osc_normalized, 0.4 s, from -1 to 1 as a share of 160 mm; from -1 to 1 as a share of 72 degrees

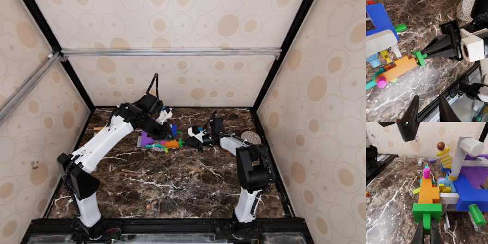R 355 -73 157, -2 97 -23, 100 3 4, 8. L 320 -6 256, 9 -57 -82, -34 -79 51, 27. Camera -109 -58 888, 64 -1 -77, 0 -100 1

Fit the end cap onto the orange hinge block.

[-0.003, -0.002, -0.005, 0.000, 0.000, 0.000, 0.96, 0.000, 0.000, 0.000, 0.000, 0.000, 0.000, 0.44]
